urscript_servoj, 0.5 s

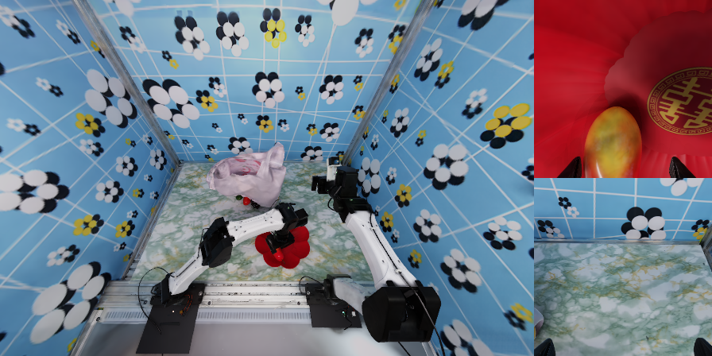R joints 1 71 59 -18 0 -1, 396 -304 254, 86 1 -50, 1 -100 0, 92. L joints -65 139 126 -84 10 -93, 162 -103 46, -24 6 -97, 47 -86 -17, 61. Camera -47 -53 799, 64 0 -77, 0 -100 0
servoj([0.0108, 1.2309, 1.0325, -0.3216, -0.0031, -0.0109]) # right
rq_move(0) # right
servoj([-1.1295, 2.4337, 2.1916, -1.4657, 0.1818, -1.6308]) # left
rq_move(86) # left

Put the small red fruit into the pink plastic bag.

servoj([-1.1369, 2.4423, 2.1676, -1.4560, 0.1877, -1.6346]) # left
rq_move(88) # left
